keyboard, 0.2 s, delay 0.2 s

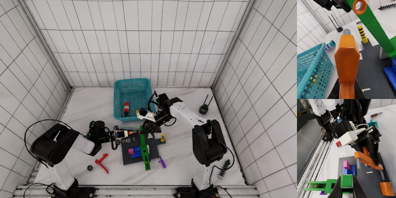R -30 706 384, -81 49 -32, -19 29 94, 14. L -102 794 419, 92 23 31, 18 47 -87, 16. Camera 886, 0 76 65, 100 0 0

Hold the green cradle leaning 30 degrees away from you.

R> a1 f2 w6 k2 l1 x14 L> x16
